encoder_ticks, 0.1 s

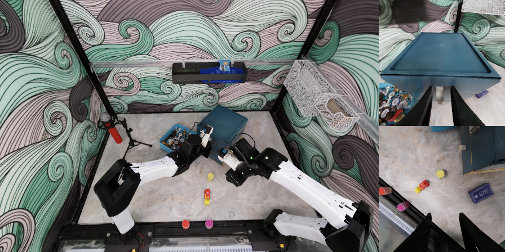R joints 38 67 61 -65 -2 -4, 189 -145 170, 24 23 -94, 68 -73 0, 51. L joints -47 99 59 20 -7 -4, 361 -64 196, 72 -61 -32, -64 -77 2, 32. Camera -130 38 871, 65 0 -76, -2 -100 -1
2483,2812,2744,1307,2028,2001,51,1509,3177,2723,2279,1967,2004,32

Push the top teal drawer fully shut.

2483,2812,2744,1307,2028,2001,51,1518,3201,2746,2270,1981,2016,32
